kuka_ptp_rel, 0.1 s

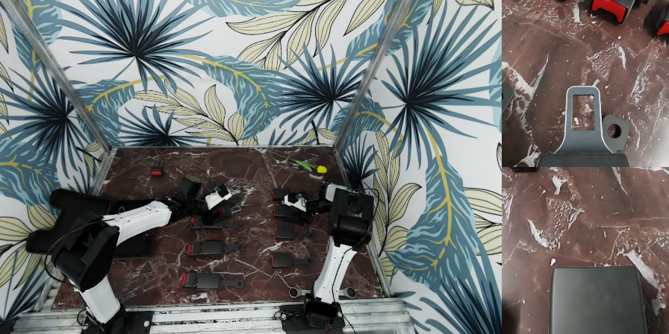R joints -17 121 73 -52 -54 -106, 361 -270 27, 12 80 -58, 99 -14 2, 65. L joints -33 105 64 -6 31 22, 339 -18 91, 18 -74 -64, -93 -34 12, 53. Camera -74 -72 894, 61 -6 -79, -4 -100 4

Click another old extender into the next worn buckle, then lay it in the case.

R: PTP_REL {A1 0.00, A2 0.08, A3 0.13, A4 -0.08, A5 -0.01, A6 0.10}
R: GRIP(66.2)
L: PTP_REL {A1 0.52, A2 -2.83, A3 -2.98, A4 -0.18, A5 -1.86, A6 -1.58}
L: GRIP(11.9)
